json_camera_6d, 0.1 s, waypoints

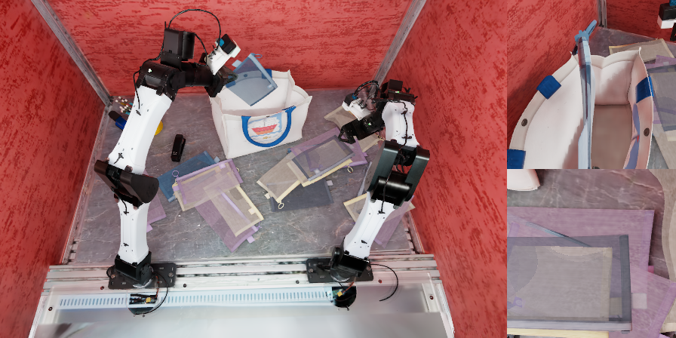R 342 -125 966, -28 19 94, 85 -41 33, 91. L -58 -263 781, 73 -19 66, 48 82 -30, 2. Camera 934, -1 -47 -88
{"right": {"position": [0.342, -0.125, 0.966], "rotation": [-0.447, -0.893, 0.042, 0.849, -0.409, 0.334], "gripper": 0.091}, "left": {"position": [-0.058, -0.263, 0.781], "rotation": [0.486, -0.539, -0.688, 0.483, 0.822, -0.302], "gripper": 0.002}}

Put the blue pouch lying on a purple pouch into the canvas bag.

{"right": {"position": [0.339, -0.128, 0.965], "rotation": [-0.446, -0.894, 0.030, 0.843, -0.409, 0.349], "gripper": 0.091}, "left": {"position": [-0.057, -0.243, 0.861], "rotation": [0.570, -0.532, -0.627, 0.469, 0.837, -0.283], "gripper": 0.000}}
